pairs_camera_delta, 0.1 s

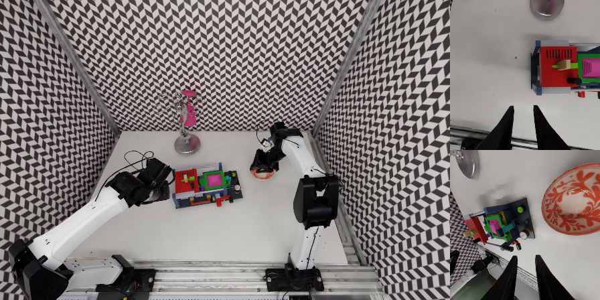R 128 82 873, -50 51 70, 86 39 33, 29. L -248 158 775, -7 20 98, 98 -14 10, 29. Camera 880, -1 -63 -77

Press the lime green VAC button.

done
